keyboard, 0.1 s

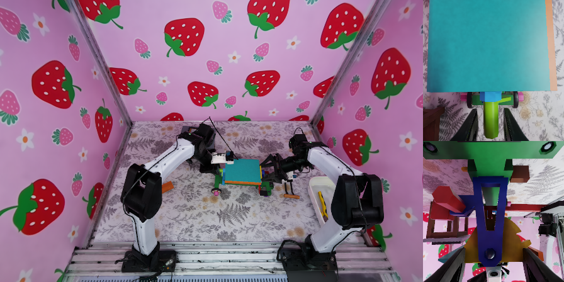R 219 740 433, -79 61 4, -7 -2 -100, 67. L 20 747 450, 50 87 -2, -9 4 -99, 29. Camera 885, -1 77 64, 100 1 0

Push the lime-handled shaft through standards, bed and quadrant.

R> x40 L> r1 x1
